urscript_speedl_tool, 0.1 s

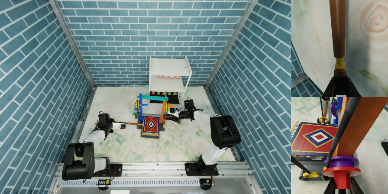R 173 808 461, -85 50 15, 9 -15 99, 24. L -251 852 435, 5 75 66, -7 66 -75, 18. Camera 892, 0 78 63, 100 0 0

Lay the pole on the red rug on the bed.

speedl(in_tool([0.000, 0.000, 0.000, 0.00, 0.00, 0.00]), a=5) # right
rq_move(255) # right
speedl(in_tool([0.068, -0.001, 0.000, 0.00, 0.00, 0.00]), a=5) # left
rq_move(255) # left
